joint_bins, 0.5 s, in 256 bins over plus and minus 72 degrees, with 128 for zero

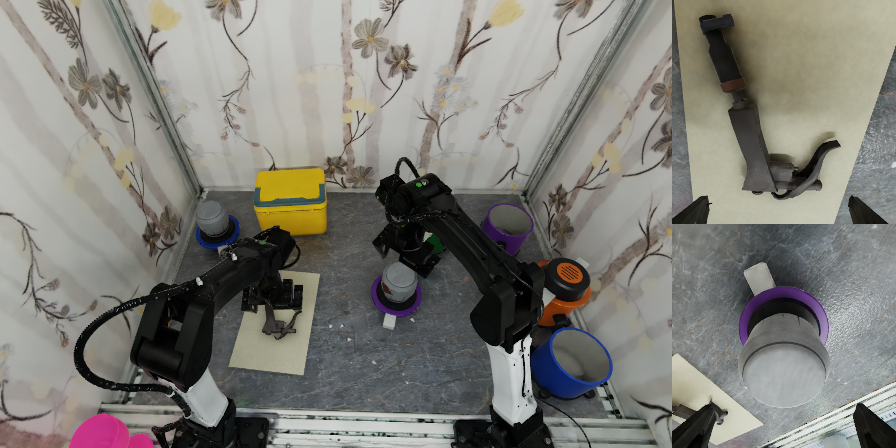R joints 31 120 123 -93 0 70, 336 -100 191, -1 0 -100, -64 -77 1, 98. L joints -19 97 65 -59 1 -22, 277 210 77, 0 -1 -100, 4 -100 1, 99. Camera -133 39 920, 63 2 -77, 2 -100 -1

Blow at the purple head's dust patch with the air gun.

128 123 102 152 128 128 255 128 128 128 128 128 128 255
